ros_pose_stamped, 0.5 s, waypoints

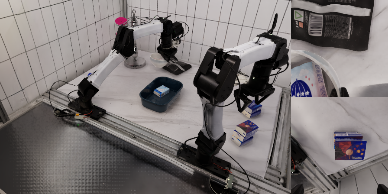R 181 -390 196, 0 0 -100, 87 -50 0, 88. L 504 110 112, 31 5 -95, -19 -98 -11, 4. Camera -589 -391 718, 69 41 -59, 52 -86 1
right_pose: {position: {x: 0.1806, y: -0.3903, z: 0.1964}, orientation: {x: 0.865, y: 0.502, z: -0.001, w: 0.001}}
right_gripper: {position: 0.0883}
left_pose: {position: {x: 0.5038, y: 0.1099, z: 0.1119}, orientation: {x: -0.982, y: 0.102, z: -0.154, w: 0.042}}
left_gripper: {position: 0.0045}

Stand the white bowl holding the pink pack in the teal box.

right_pose: {position: {x: 0.1804, y: -0.3898, z: 0.1962}, orientation: {x: 0.864, y: 0.503, z: -0.001, w: 0.001}}
right_gripper: {position: 0.0893}
left_pose: {position: {x: 0.4956, y: 0.1120, z: 0.1539}, orientation: {x: -0.978, y: 0.086, z: -0.180, w: 0.053}}
left_gripper: {position: 0.0000}
